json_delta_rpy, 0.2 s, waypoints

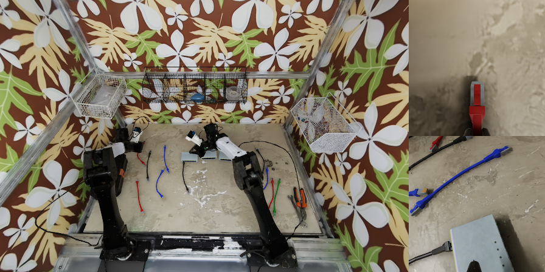R 483 64 66, 3 80 -60, 94 -23 -27, 0. L 559 395 17, 63 -13 -77, -21 -98 -1, 6. Camera -97 -48 886, 65 4 -76, 4 -100 -2

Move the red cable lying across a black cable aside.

{"right": {"rotation": {"roll": 0.1, "pitch": -0.1, "yaw": 0.1}}, "left": {"position": {"x": -1.4, "y": -0.4, "z": -1.0}, "rotation": {"roll": -0.4, "pitch": 0.3, "yaw": -0.1}, "grip": 0.19}}
